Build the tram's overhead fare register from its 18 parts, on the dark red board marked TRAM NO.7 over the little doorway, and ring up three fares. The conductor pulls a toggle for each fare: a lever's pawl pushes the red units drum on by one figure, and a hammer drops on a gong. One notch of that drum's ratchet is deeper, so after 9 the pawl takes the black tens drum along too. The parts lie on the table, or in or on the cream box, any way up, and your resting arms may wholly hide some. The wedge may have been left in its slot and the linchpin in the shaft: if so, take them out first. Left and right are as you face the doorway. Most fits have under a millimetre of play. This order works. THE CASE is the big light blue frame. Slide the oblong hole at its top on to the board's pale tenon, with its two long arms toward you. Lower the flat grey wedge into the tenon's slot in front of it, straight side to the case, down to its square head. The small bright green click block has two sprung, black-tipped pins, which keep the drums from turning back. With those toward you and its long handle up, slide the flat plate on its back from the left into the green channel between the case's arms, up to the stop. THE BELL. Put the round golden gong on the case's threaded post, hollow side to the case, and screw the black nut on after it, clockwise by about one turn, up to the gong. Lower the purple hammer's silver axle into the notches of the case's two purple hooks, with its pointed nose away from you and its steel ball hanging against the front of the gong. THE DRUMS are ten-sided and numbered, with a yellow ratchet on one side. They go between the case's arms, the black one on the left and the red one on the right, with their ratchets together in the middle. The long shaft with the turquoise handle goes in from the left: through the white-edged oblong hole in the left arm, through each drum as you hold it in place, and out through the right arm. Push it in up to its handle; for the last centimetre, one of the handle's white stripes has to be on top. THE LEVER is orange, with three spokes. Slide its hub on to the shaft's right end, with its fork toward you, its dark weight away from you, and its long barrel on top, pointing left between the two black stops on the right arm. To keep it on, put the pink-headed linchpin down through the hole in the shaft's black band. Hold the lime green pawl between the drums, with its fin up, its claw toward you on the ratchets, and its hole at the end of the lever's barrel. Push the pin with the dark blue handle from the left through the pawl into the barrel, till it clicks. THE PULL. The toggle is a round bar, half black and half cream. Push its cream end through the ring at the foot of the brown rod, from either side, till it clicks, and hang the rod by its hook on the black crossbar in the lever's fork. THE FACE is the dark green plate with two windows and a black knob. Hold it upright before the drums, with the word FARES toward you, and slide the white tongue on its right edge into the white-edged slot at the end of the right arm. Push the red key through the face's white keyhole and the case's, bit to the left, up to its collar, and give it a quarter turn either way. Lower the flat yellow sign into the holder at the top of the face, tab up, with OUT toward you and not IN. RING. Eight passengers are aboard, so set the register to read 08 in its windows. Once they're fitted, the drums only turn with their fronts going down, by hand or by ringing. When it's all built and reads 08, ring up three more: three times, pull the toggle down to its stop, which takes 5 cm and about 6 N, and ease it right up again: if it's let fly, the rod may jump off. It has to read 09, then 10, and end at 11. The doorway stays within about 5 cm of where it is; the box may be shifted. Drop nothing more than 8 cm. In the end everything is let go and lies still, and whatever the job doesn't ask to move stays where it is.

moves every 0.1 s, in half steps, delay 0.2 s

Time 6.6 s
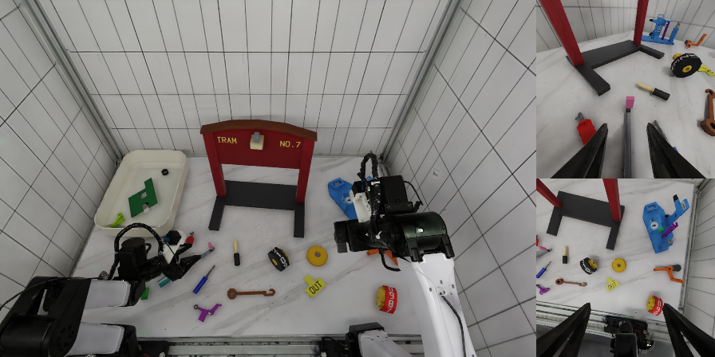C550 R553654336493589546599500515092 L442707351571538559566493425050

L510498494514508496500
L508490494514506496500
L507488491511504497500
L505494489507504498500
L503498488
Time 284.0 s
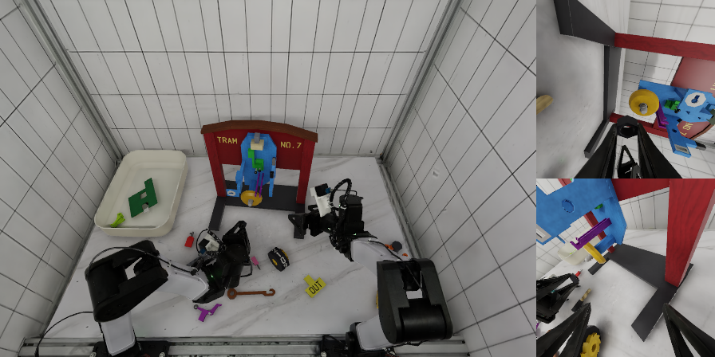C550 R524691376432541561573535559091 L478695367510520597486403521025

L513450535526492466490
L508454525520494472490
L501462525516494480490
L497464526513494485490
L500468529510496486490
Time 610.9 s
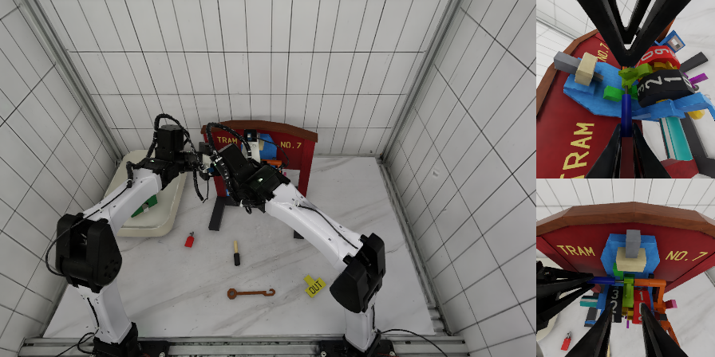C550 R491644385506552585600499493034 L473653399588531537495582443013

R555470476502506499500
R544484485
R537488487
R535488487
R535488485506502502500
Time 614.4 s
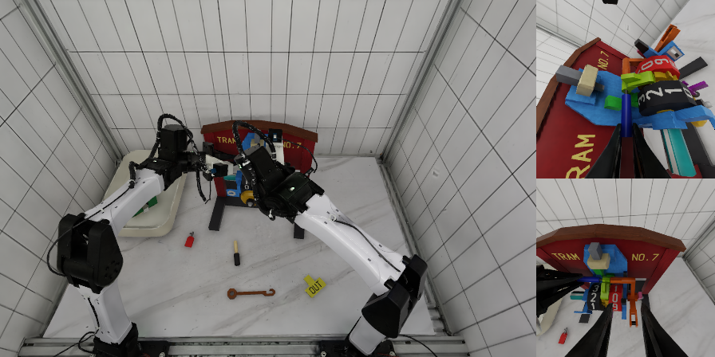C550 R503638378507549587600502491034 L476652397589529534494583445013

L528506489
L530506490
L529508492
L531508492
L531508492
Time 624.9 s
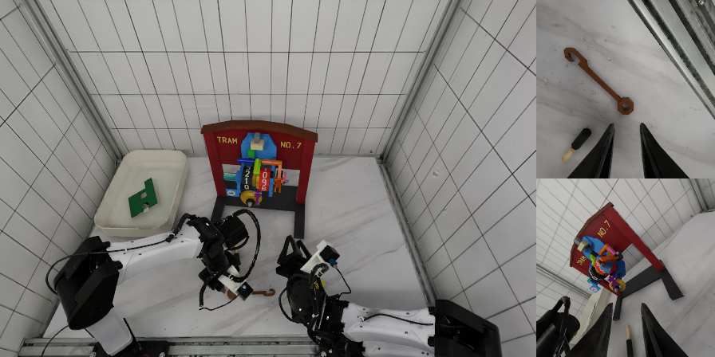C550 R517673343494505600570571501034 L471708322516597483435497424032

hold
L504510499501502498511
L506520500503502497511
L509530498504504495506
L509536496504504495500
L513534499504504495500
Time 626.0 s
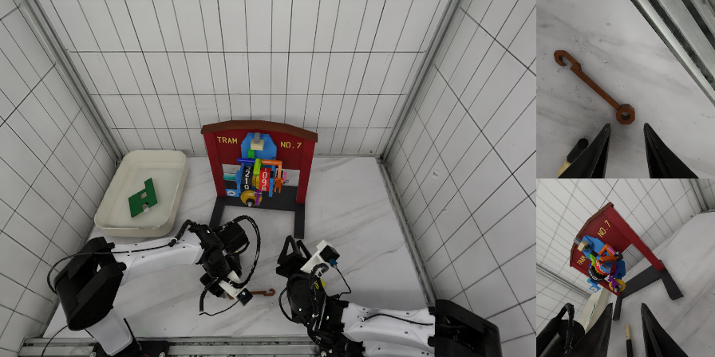C550 R517673343494505600570571501034 L472712321518597485433501426042

L505536495
L507538496
L505532497
L505526497
L502520499
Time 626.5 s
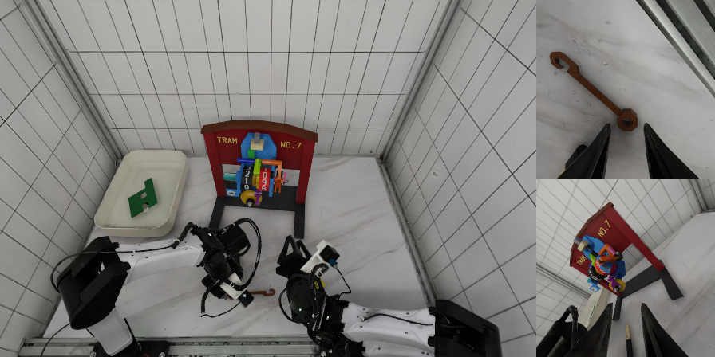C550 R517673343494505600570571501034 L472715321519597485432502426042

L501520498
L499520498
L499520496
L499516496
L501510498
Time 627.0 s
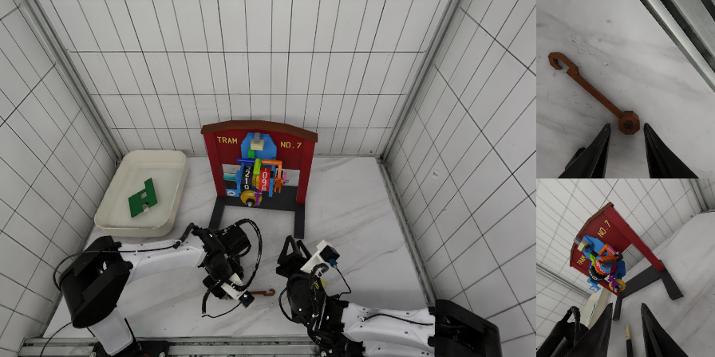C550 R517673343494505600570571501034 L473716321519597485432502426042

hold
hold
hold
hold
hold
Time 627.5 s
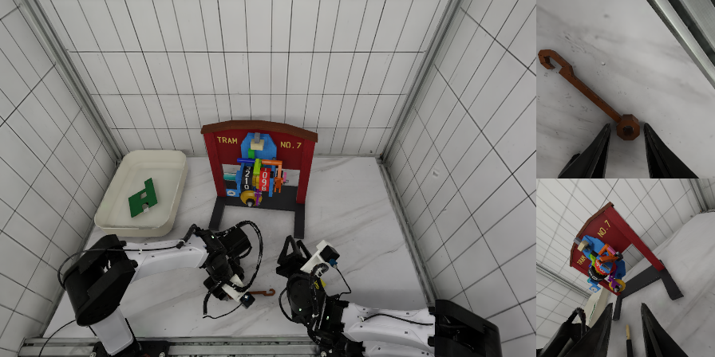C550 R517673343494505600570571501034 L473718321518597485433501426042

L500500500500498500460
L500500500500498500460
L500500500500500500474
L500500500500500500473
L500500500500500500473
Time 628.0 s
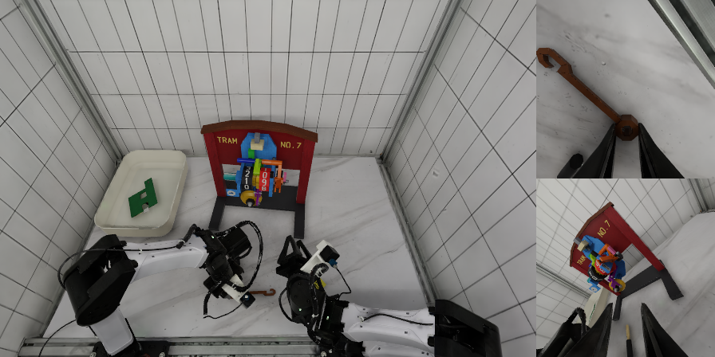C550 R517673343494505600570571501034 L473718321518597485433501425027

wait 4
R500500500500500500507 L500486500
R500500500500500500507 L501472498
L498454501
L497438503
L488416513499498489490
L478400519497498481490
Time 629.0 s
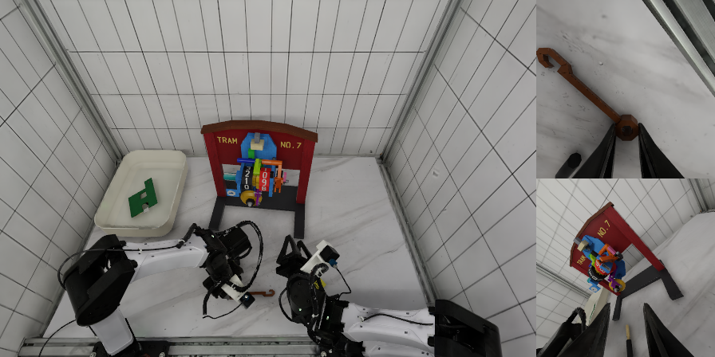C550 R517673343494505600570571501041 L472717320517597484433499425027

L479416515497498482490
L481412517495500472490
L484410514493502465490
L486420513493502465490
L501410519497502458490
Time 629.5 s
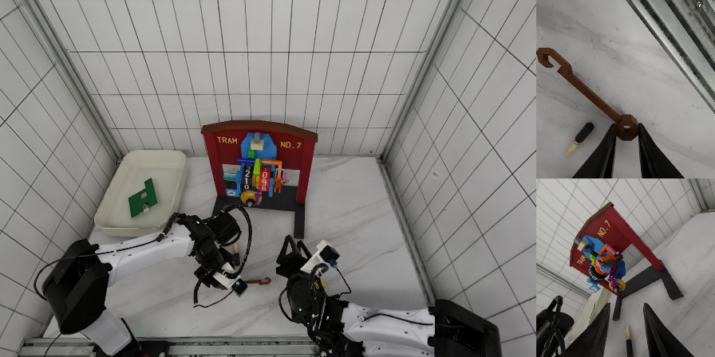C550 R517673343494505600570571501041 L469706324523596484436502423027

L513406520499502452490
L529400531503502445490
L539394540506500440490
R487504501 L557402547508504440490
R473508501 L567412556511504439490
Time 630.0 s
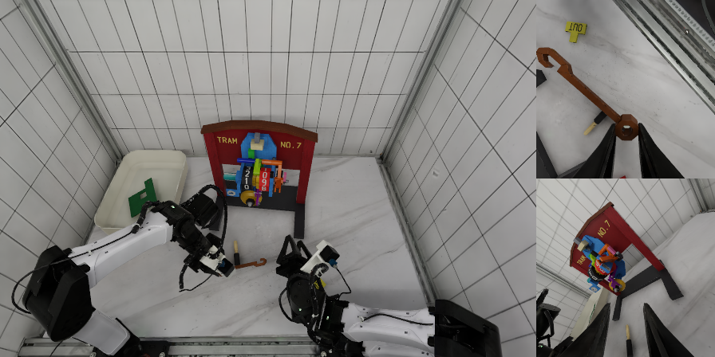C550 R517673343494505600570571501041 L467693330546587482442514420027

R472506503 L561428550510504449490
R463498504502502507500 L564450555508504455490
R457486507504504514500 L568462562508504457490
R448488506504504514500 L572466570510504457490
R467484505504504516500 L553464554508502465490
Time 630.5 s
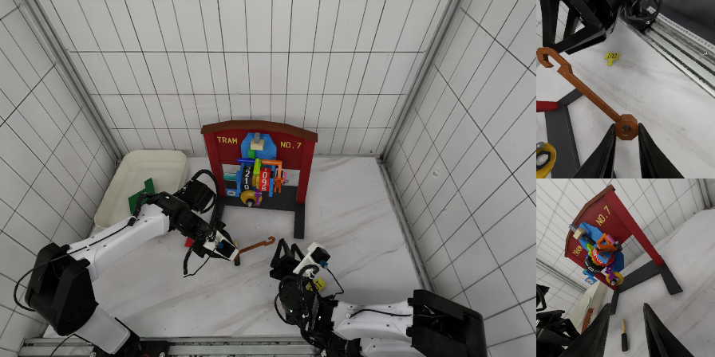C550 R512678343492508599574567501041 L476685338566573483448530420027

R476482506504506516500 L547468548509502469490
R478482504504506516500 L542470543508502473490
R472488505504506514500 L544476543507502475490
R476492506503506513500 L539478538506502477490
R484488506503506513500 L531474529508504479490
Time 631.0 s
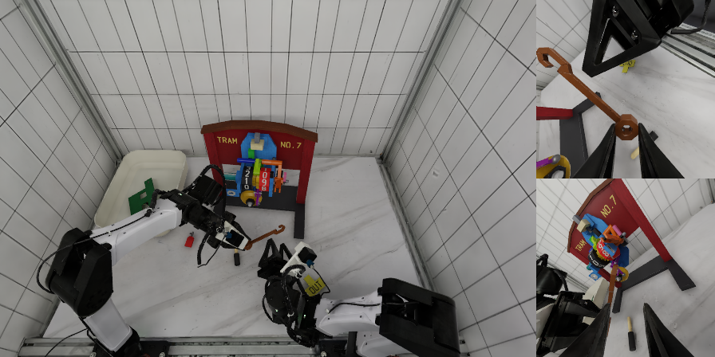C550 R504679343492507599574567502041 L485686346575564483451537421027

R491484510503506513500 L528472525507504481490
R496482513503504513500 L527472524507504481490
R499486518503504511500 L525478523507502483490
R497486520503504511500 L523480523504502485490
R496488522502502509500 L523480523504502485490
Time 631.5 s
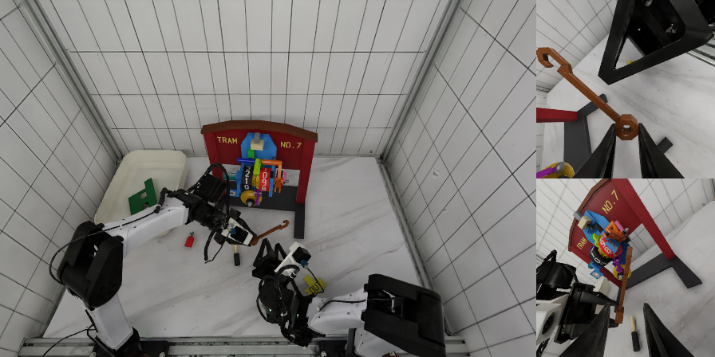C550 R502679344492507599573568501041 L488687350578560484453541422027

R495486519502502507500 L521480520504502487490
R494484515502500507500 L519476516506502487490
R493486510502500507500 L515470514506502487490
R493488509503500505500 L513470512506502487490
R496488507 L512470510505502489490
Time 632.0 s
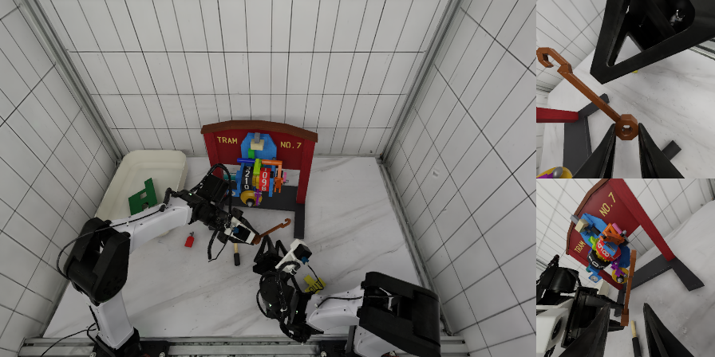C550 R502679346494506600572569500041 L490689351580558484454541422027

R496488507 L510472509503502488490
R496488507 L510472507503502488490
R496490507 L509474507503502490490
R497494503 L507480506504502495490
L503488503
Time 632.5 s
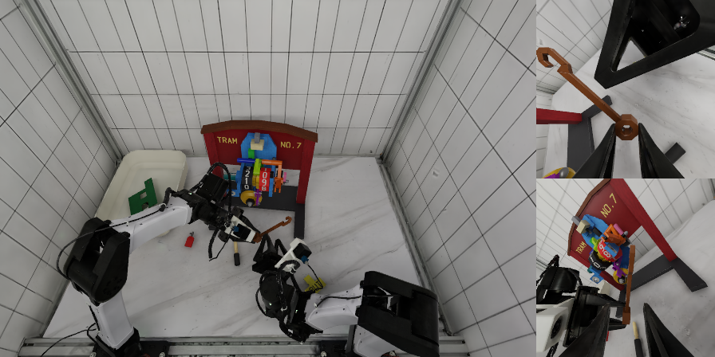C550 R502678347493505600571570501041 L491687352581556484455544422027

hold
L499504498
L496504499
L497504497
L499504498
L499504498
L498504499
L498504499
hold
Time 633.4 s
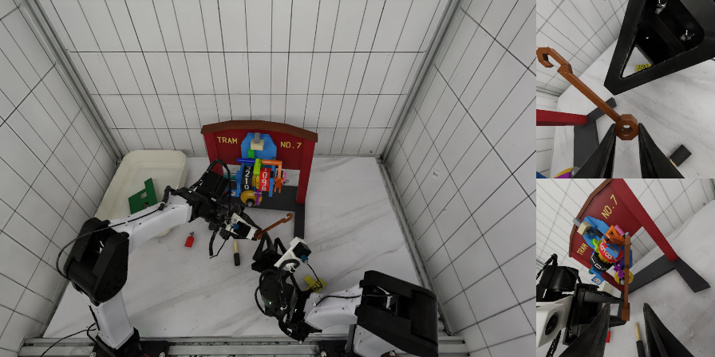C550 R501678347494505600570571501041 L492685353583554485455546423027

hold
R502498507499502502500
R503496513
R502496521
R499500525
R497504526
R495504524
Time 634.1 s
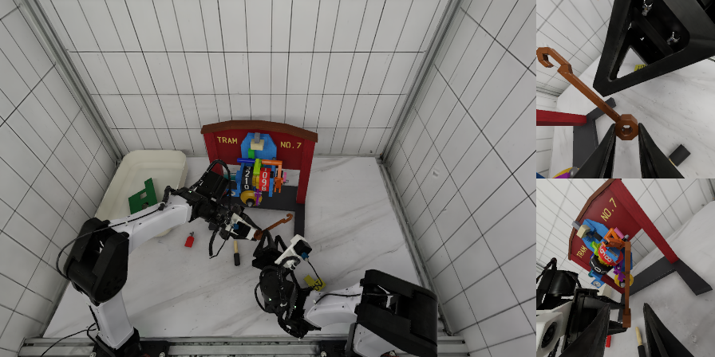C550 R502677350495504600570572500041 L492685353582554484455546423027

R495502517
R494500515
R494498515
R495498517
R496498513
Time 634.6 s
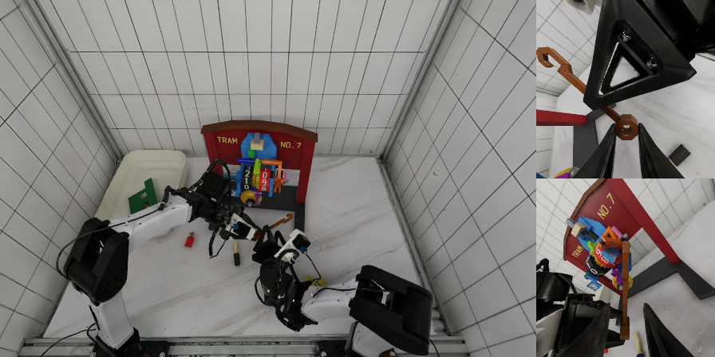C550 R502678354495505600570571500041 L492685353582554484455546423027

R496498513
R498496516
R499496512
R498496508
R498496501
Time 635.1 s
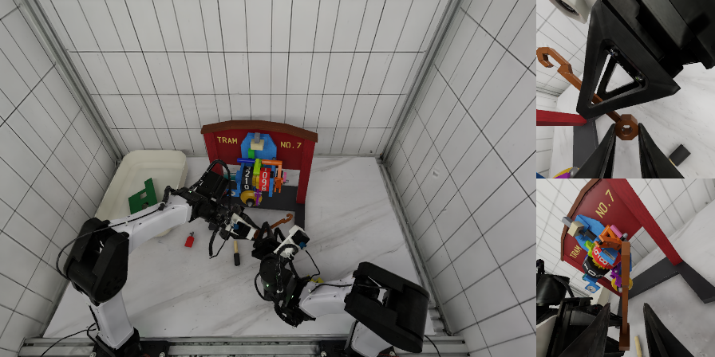C550 R501678356495506600570571500041 L492685353582554484455546423027

R498498501
hold
hold
hold
hold
hold
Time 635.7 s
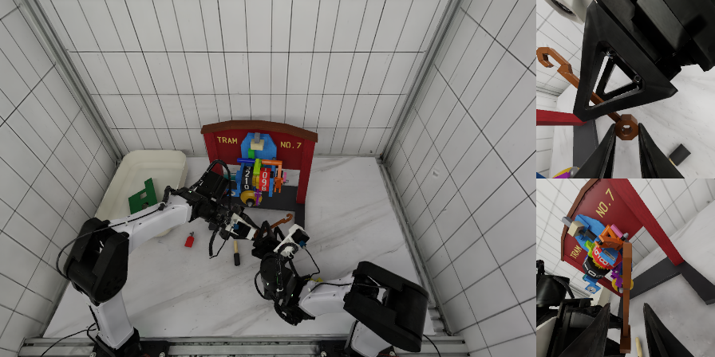C550 R501678357494505600570571500041 L492685353582555485455546423027

hold
R500500500500500500460
R500500500500500500460
R500500500500500500481
hold
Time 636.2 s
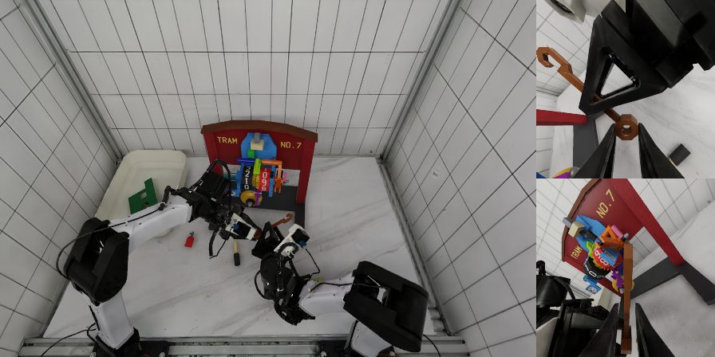C550 R501678357494505600570572500020 L492685353582555485455546423027

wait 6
L498500499498500499524
L498500499498500499524
L501500498500500500521
hold
hold
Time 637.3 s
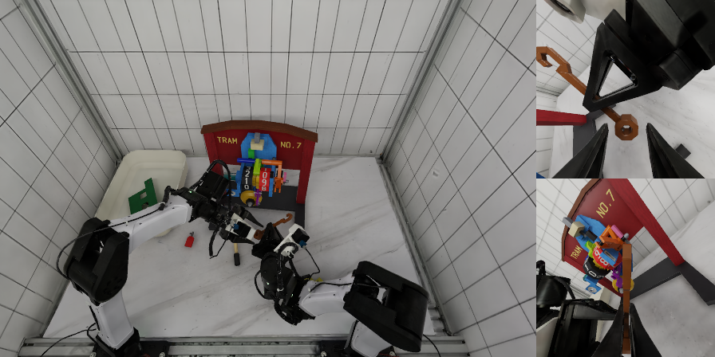C550 R501678357494505600570572500005 L492685353582555485455546423049

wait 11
L475482508
L449466513500498500500
L451466511
L463458498495496503500
L483458479490496507500
L493468467483490516500
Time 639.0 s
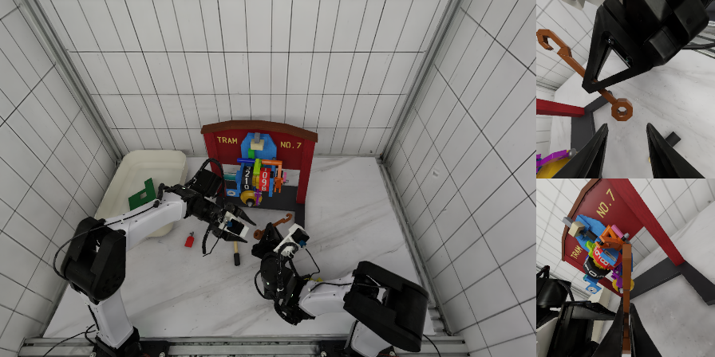C550 R501678357494505600570571500005 L486686355581557485456543421049

L498478464479484523500
R504496493501500496495 L501490461475478530500
R510490486501502490495 L499496460474472534500
R520484481501502482495 L493500465473466536500
R530478475503504476495 L491502466475462539500
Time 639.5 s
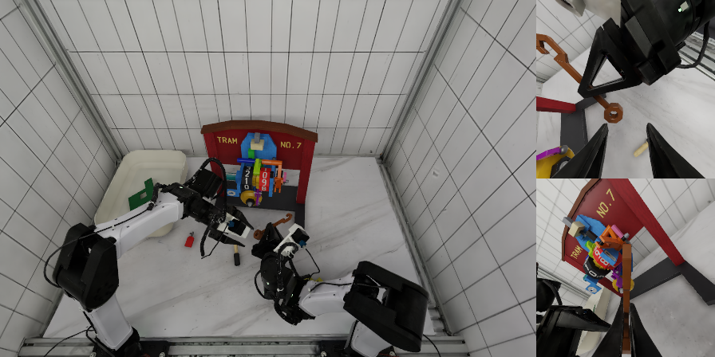C550 R501678357494505600570571501005 L485683349575564484457530415049

R547478472501508465495 L486506467475458539500
R558484470500510454495 L482510468477454539500
R568486473499512444495 L477512471479452540500
R573486475498514439495 L474514474481450538500
R572490479495514434495 L473514478483448537500
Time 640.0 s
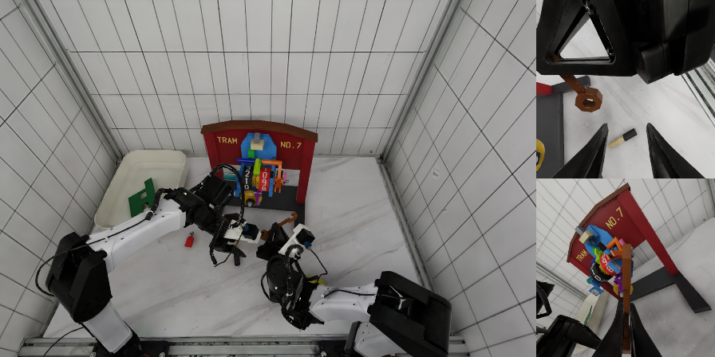C550 R506671353496502600577563501005 L485685342562577488470510405049

R574492481494514432495 L472514480485446537500
R567496483494512434495 L471512484490446535500
R564498487494512434495 L468510487495444534500
R557500489492512438495 L465508492497442532500
R550500491491512442495 L466506497500440531500
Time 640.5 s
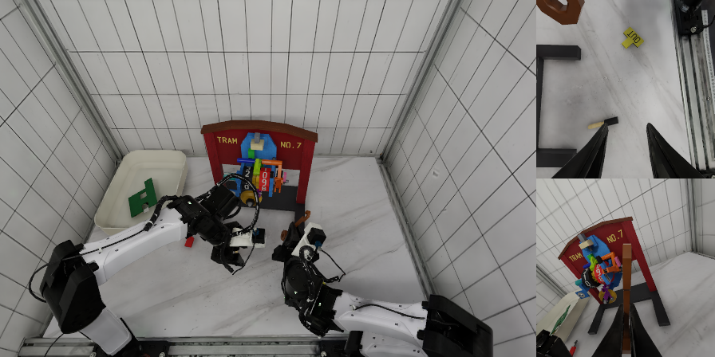C550 R517664350502501600591542498005 L483687337548588495494498400049

R544500491491512450495 L466506501503440528500
R538498492492510454495 L466506503505438526500
R533494493492510460495 L465506505510438524500
R529488493495508465495 L465504507513438522500
R522488496496508476495 L466504511517438519500
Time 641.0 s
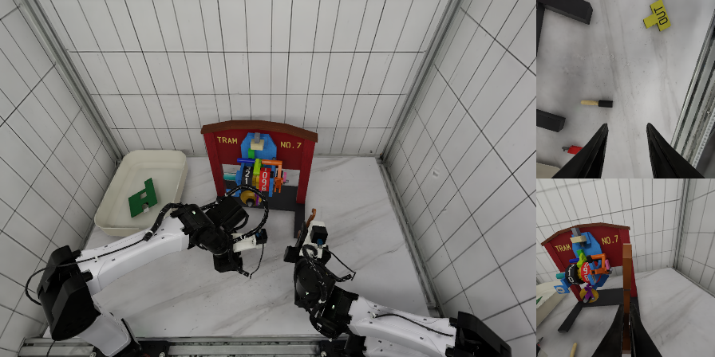C550 R525661348507501600599514493005 L478690335530595508528500404049

R517494499497506482495 L469502514519438516500
R513496499497506489495 L472502519523438513500
R511498499498504493495 L473500522526438511500
R511496499 L478498525529438508500
R511494499 L482498526532438505500
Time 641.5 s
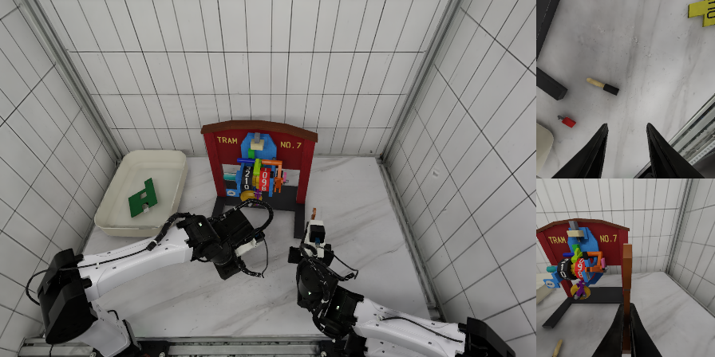C550 R527660347509502600600503491005 L475692334514596523556511418049

R510494501 L484502529535440501500
R506496500 L486508529535440499500
L489512530538442498500
L493512531541444495500
L498518531541446493500
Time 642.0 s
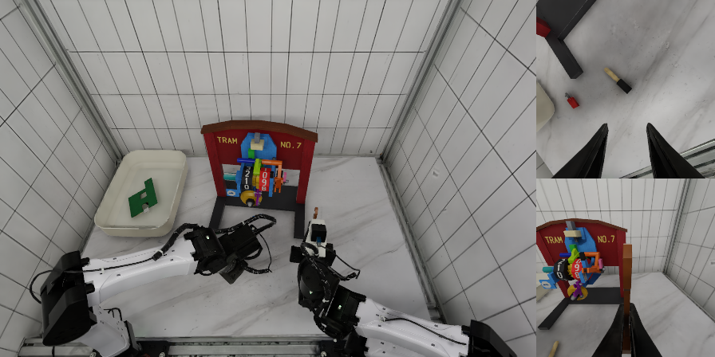C550 R528659347511502599599502489005 L473694336502592540578524443049

L498518531544446491500
L502520530547448488500
L503520528548450484500
L504520524549454482500
L504518522549458480500
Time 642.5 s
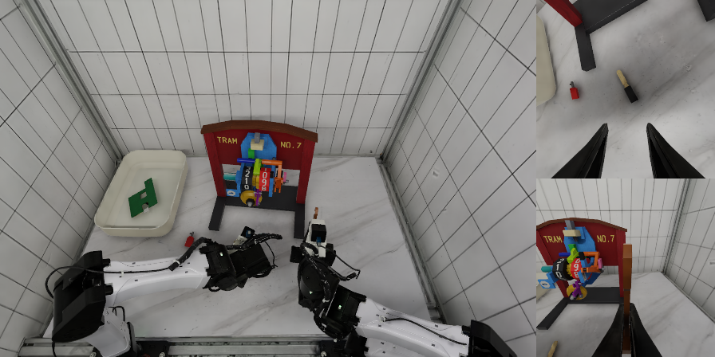C550 R529659347511502599599501489005 L473699337492582556592528472049

L505516520548462478500
L503516518546464477500
L504514516544468477500
L503516511543472479500
L502514509541476480500
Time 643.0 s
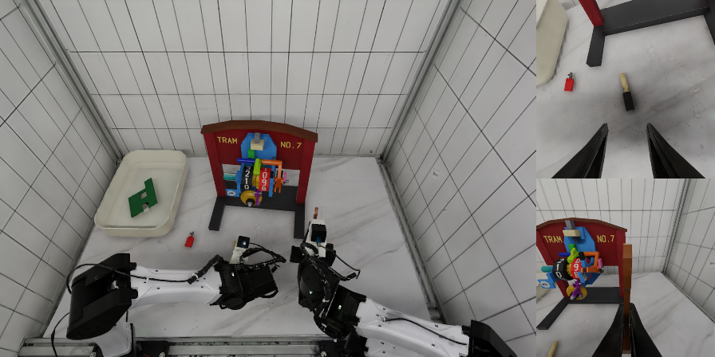C550 R529659347511502599599501489005 L475705338488570571598520497049

L500510508536480483500
L497504510533482484500
L496502507530486488500
L496504505528488489500
L495506503527488491500
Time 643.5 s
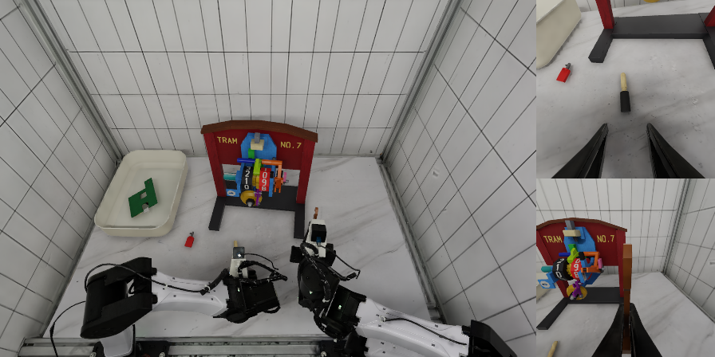C550 R529659347511502599599501489005 L476710337488559580599507510049

L495506505525490492500
L492500506521492498500
L492496506516494500500
L493492509514494502500
L492492506513496504500
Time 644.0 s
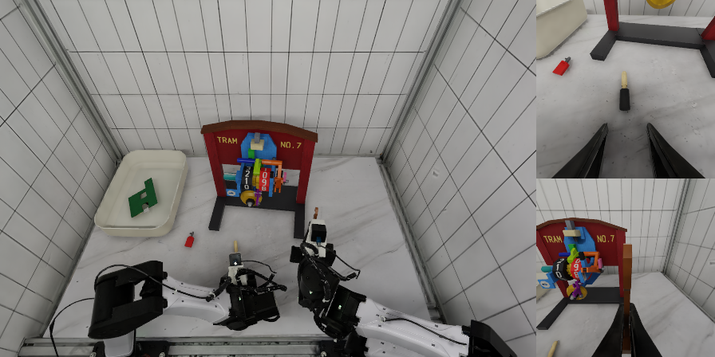C550 R529659347511502599599501489005 L476712336488554583599499515049

L492494506511496505500
L492494506510498507500
L493494504509498507500
L495494503507498506500
L496496501505500504500
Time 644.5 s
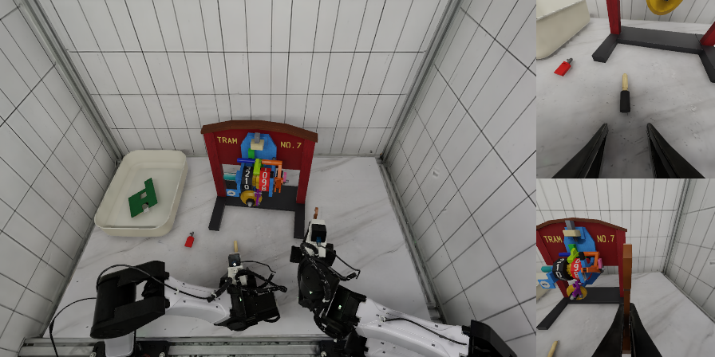C550 R529659347511502599599501489005 L476712337487551585599497516049

L498498501
hold
hold
hold
hold
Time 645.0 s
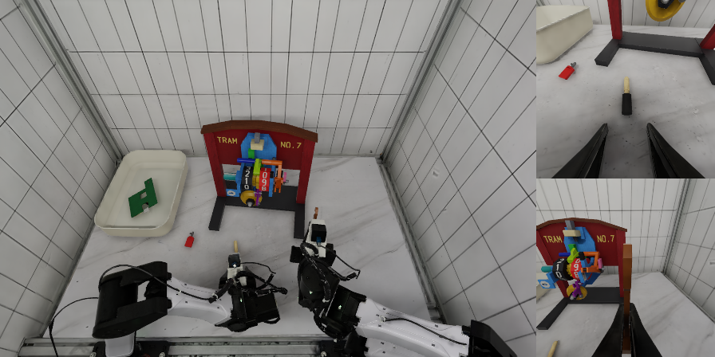C550 R529659347511502599599501489005 L475711337486548587599498517049

L497504512498500501484
L494510523498498501484
L493514531498498501491
L492518535
L494524536
L497526532
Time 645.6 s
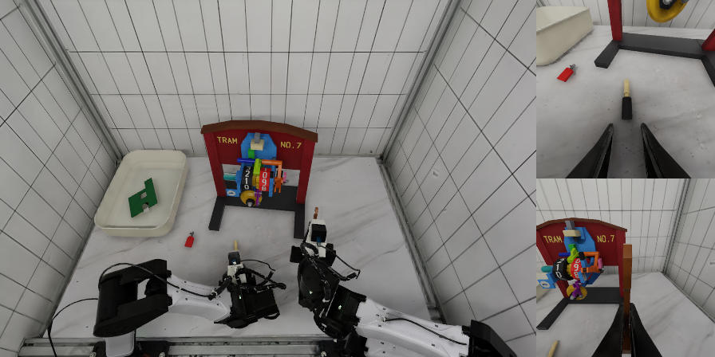C550 R529659347511502599599501489005 L475712340485547587598499518034

L501522525
L502520521
L505518518495504496500
L503522518495502496500
L501522519494502498500
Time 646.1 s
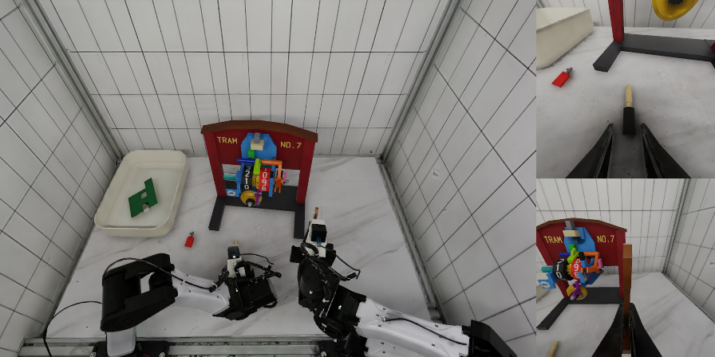C550 R529659347511502599599501489005 L473714345484546587598500518034

L503520513494502498500
L503520513492502498500
L503520513493504496500
L503520511493504496500
L502518507494502498500
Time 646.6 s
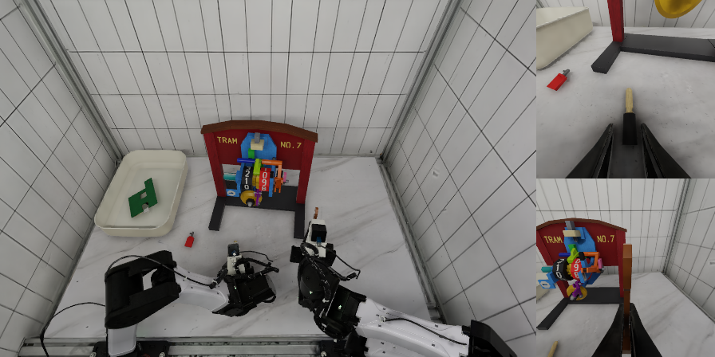C550 R529659347511502599599501489005 L473715348484546587598500518034

L507514504495502496500
L508512502495502496500
L508510502495502496500
L508508502495502496500
L506508502495502496500
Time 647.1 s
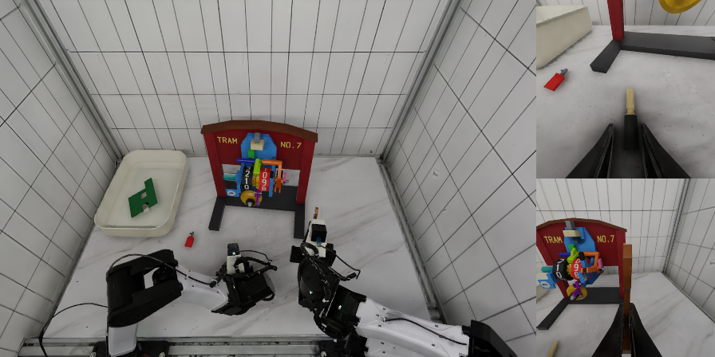C550 R529659347511502599599501489005 L472717349484546587598501518034

L503506503
L503504503
hold
hold
hold
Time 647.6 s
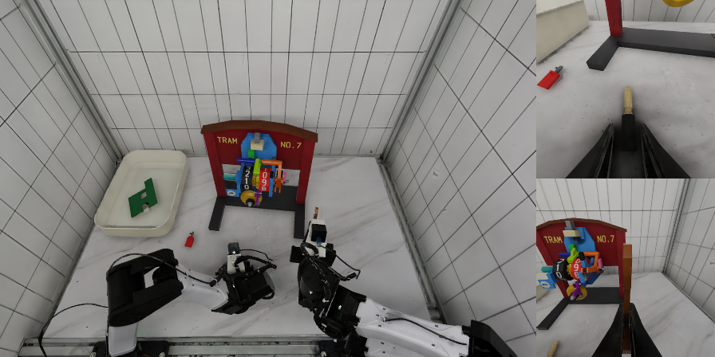C550 R529659347511502599599501489005 L473718349485548586599499517034

hold
hold
L500498500500500500465
L500498500500500500465
L500498500500500500484
L500498500500500500484
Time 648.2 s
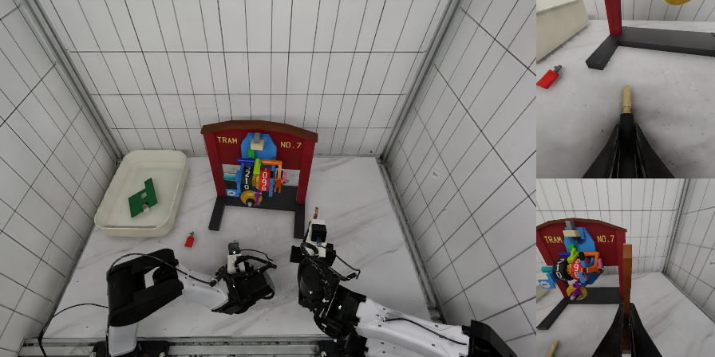C550 R529659347511502599599501489005 L473718349485549586599499517017

L500498500500500500484
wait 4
L500484500
L500468500
L500448500500502500490
L502428501501506496490
L499424502501518496490
L498432501501530498490
L492448498500542500490
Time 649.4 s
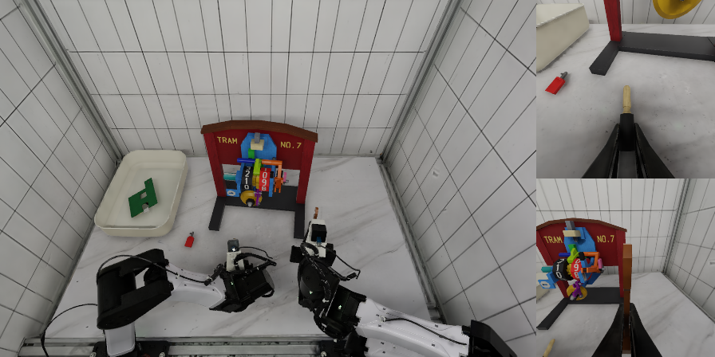C550 R529659347511502599599501489005 L473712349487549586599500515017

L499458498500550500490
L511456499502556499490
L520450502505560495490
L523446500505564495490
L523446498505566495490
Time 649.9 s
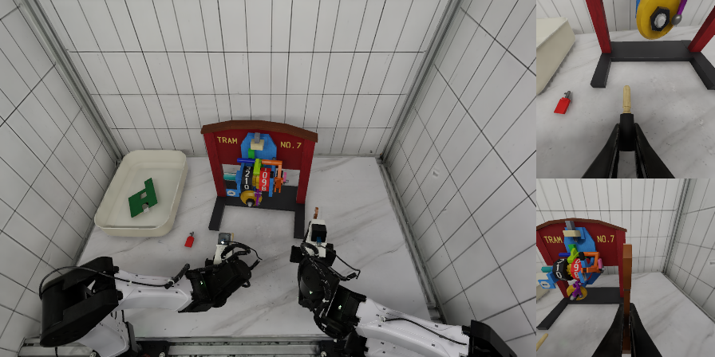C550 R529659347511502599599501489005 L469704349506551586600501492017

L524444494507568496490
L525446490507570496490
L527450487507570496490
L526452482507572496490
L525456478505572497490
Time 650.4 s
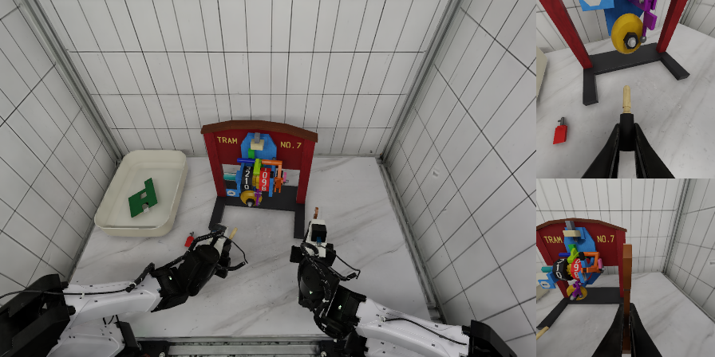C550 R529659347511502599599501489005 L467695350534551579592501460017

L522460473504574499490
R471500500 L521460469504574499490
R442500498 L525450470505574497490
R417498500 L528440473508570494490
R413496501 L526438472508566492490
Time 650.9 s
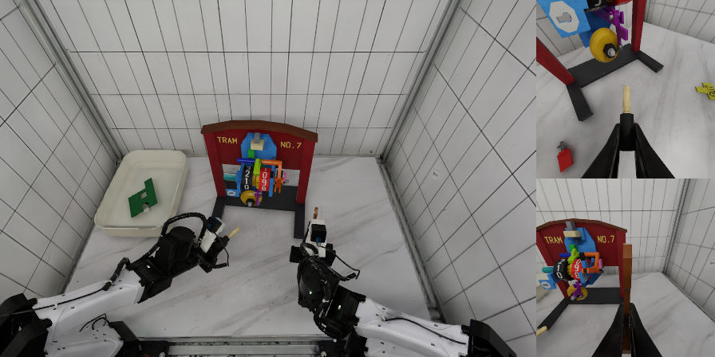C550 R527659347511502599599502489005 L466691350558553562573501431017

R430490499502506507495 L525448470508560492490
R432484498503506511495 L521456470506558493490
R428488497503506511495 L518460472504556495490
R432496498502506507495 L515462475504552495490
R435502496501506504495 L511460474504552493490
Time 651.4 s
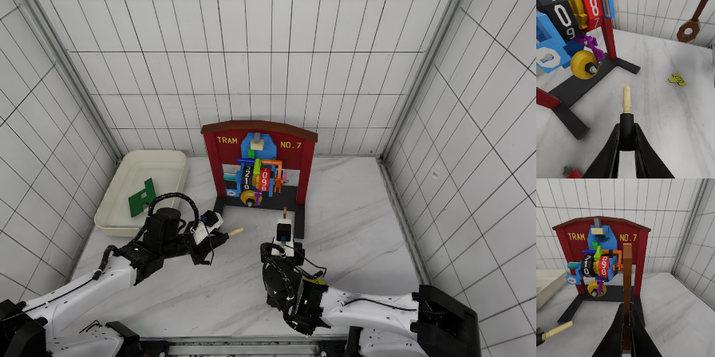C550 R510659347509503600600499491005 L467684349574551544550501414017

R443500497501506504495 L510462472502550492490
R455500498501506504495 L509466474502542492490
R461502498 L509466474502540492490
R468504497 L509468474503538490490
R469506498 L508470479501534490490
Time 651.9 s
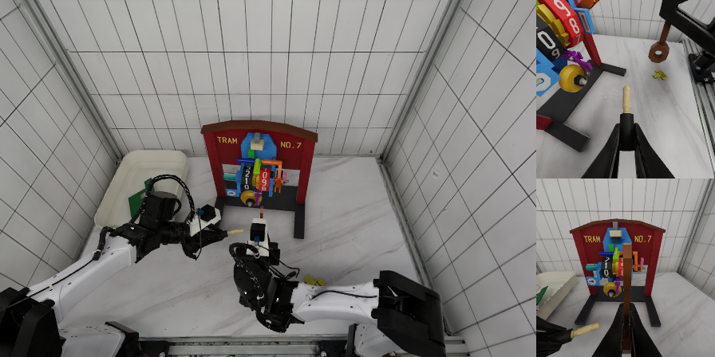C550 R495658347510502600600501490005 L466678349582552523527501404017

R474506497 L508470479501532490490
R478508498 L508472479501530490490
R480506498 L507472481501526490490
R486508498 L505472481501526490490
R492508498 L505472483500526492490
